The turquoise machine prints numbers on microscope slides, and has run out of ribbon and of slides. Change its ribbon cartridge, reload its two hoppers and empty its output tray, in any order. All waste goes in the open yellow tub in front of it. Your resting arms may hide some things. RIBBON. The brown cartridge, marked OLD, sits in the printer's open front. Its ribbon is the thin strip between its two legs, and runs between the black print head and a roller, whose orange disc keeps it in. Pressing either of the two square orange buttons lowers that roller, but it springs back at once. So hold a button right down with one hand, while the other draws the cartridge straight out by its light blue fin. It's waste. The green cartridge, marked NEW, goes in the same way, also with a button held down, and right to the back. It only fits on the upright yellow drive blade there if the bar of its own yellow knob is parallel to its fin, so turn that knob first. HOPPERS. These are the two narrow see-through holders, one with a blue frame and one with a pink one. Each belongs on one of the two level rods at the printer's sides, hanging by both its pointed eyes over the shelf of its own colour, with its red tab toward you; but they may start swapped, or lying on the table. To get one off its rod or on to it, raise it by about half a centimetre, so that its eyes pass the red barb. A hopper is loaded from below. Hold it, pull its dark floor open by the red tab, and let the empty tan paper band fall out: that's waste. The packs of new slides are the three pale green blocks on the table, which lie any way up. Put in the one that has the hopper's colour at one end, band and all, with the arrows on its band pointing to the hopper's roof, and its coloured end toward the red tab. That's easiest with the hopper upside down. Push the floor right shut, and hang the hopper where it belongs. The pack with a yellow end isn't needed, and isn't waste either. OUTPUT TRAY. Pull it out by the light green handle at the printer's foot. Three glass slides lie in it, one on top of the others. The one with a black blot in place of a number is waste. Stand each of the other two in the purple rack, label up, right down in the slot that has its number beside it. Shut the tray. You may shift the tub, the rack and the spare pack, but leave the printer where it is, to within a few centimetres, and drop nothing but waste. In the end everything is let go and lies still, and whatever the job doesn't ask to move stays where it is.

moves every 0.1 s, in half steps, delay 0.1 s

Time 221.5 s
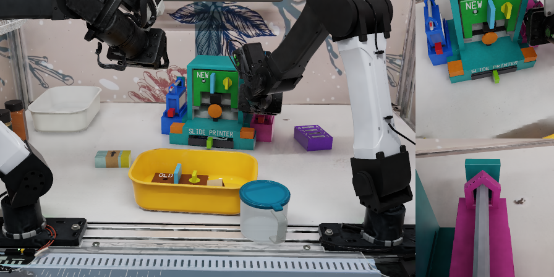C522 R533594540518544588598502479043 L475554481538554575590497457036

R501504498
R501504498
R501504498
R505504477497504498500
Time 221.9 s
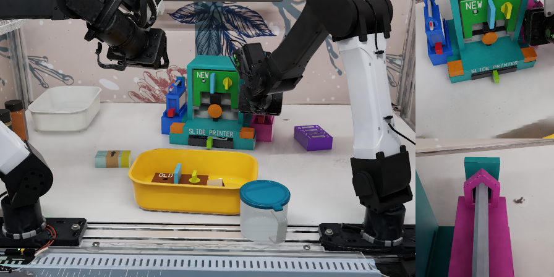C522 R533595539518544588598502479049 L475554481538554575590497457036

R509506454496510495500
R504500428498510496500
R497478414503508499500
R481456416508502502500
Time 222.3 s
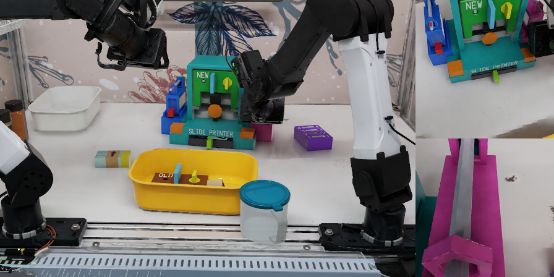C522 R534599532521548585597497478049 L475554481538554575590497457036

R471446428510498506500
R477454458510500506500
R491470480509502505500
R503480495505506503500
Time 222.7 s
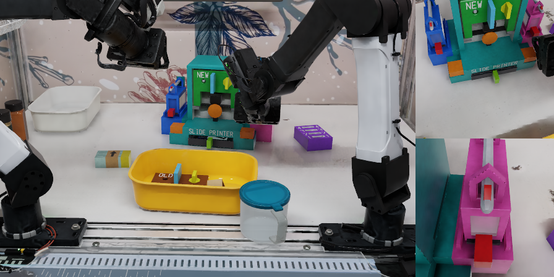C522 R529595522517547587598499481049 L475554481538554575590497457036

R507484497506506501500
R506482499506506501500
R504480500506504501500
R504482500505504503500
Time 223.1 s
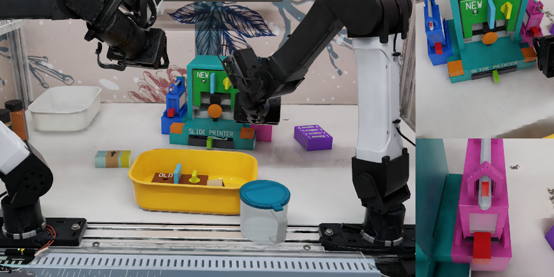C522 R530594521518546587598499480049 L475554481538554575590497457036

R503484499
R500490500
hold
hold
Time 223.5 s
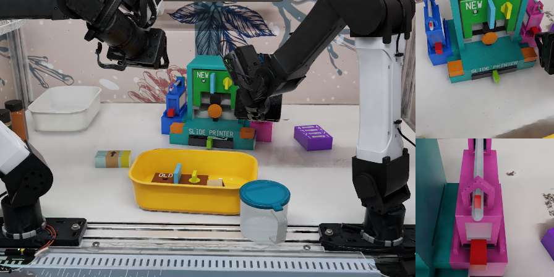C522 R530592521519545587598501478049 L475554481538554575590497457036

hold
R511510490478484489493 L519510519495496497500
R520516482458470481493 L539520536493490493500
R541508476446464481500 L560552555486486496500
R557496479443462486500 L571568567483482497500
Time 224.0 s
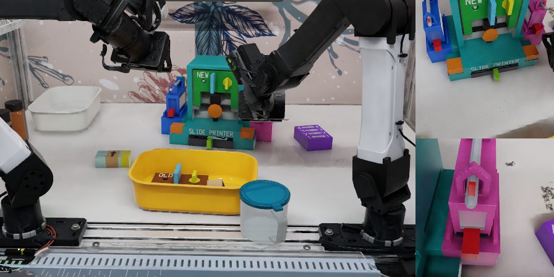C522 R533593519517552583598494484043 L478557483535557574591497459036

R564486476445462494500 L573586575483482497500
R565484470445460502500 L574584578486480492500
R566480465451462507500 L573586580490480489500
R566474465457466513500 L572590582491480488500
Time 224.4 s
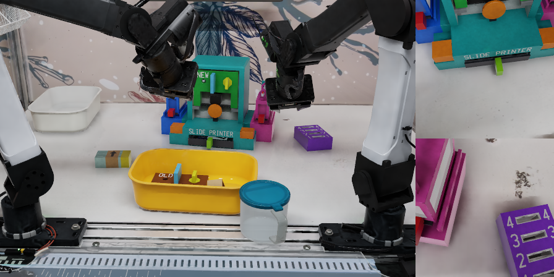C522 R548589518511570571599490495043 L487576494524568569595500468036

R559474468466470517500 L563584576494482487500
R553472471472474518500 L557576572497482486500
R540482477481480516500 L541562551498486492500
R533490485487488513500 L529556534498492496500
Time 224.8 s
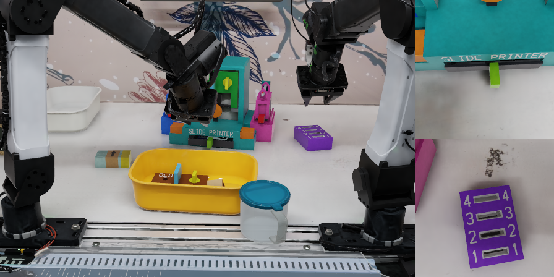C522 R562584514503580559600495501043 L495594503517573566597499476036

R511494493492490509500 L516530519499494497500
R497492498496490507500 L511512516
R488488504500488507500 L508498514503496495500
R488488509503490507500 L508494514503498495500
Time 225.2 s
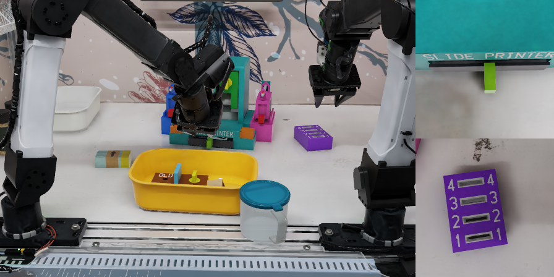C522 R567585512500584555600498502043 L497600505516574565597499478036

R490488508503492507500 L507496511
R490488508504492505500 L505498510
R492488509502494504500 L504500509
R496490507 L501502506
